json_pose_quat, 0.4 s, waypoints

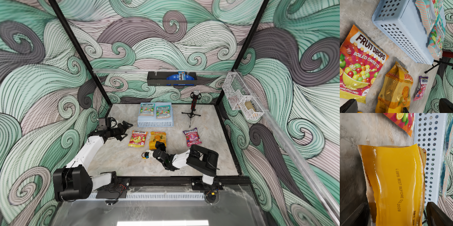R 245 31 61, 80 37 -47, 50 2 86, 63. L 320 242 171, 56 -50 -66, 41 -53 74, 87. Camera -118 -49 894, 64 -1 -77, -1 -100 1
{"right": {"position": [0.245, 0.031, 0.061], "rotation": [0.233, 0.528, 0.676, 0.457], "gripper": 0.063}, "left": {"position": [0.320, 0.242, 0.171], "rotation": [0.363, 0.853, 0.322, 0.190], "gripper": 0.087}}

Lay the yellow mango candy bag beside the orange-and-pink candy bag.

{"right": {"position": [0.234, 0.017, 0.047], "rotation": [0.264, 0.539, 0.661, 0.450], "gripper": 0.076}, "left": {"position": [0.312, 0.314, 0.186], "rotation": [0.305, 0.774, 0.482, 0.277]}}
